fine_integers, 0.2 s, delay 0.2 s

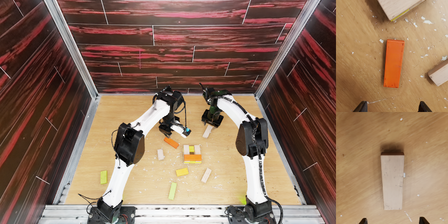R 430 -178 77, 0 0 -100, -51 -86 0, 48. L 368 45 105, -5 -10 -99, -84 53 -1, 49. Camera -109 62 881, 62 0 -78, 0 -100 0
42975,-17759,7710,30310,-8249,24,4827,36784,4453,10543,14688,-26706,969,4896

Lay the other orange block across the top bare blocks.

42967,-17760,7737,30319,-8221,28,4958,37172,5180,8545,13460,-26751,1048,4964
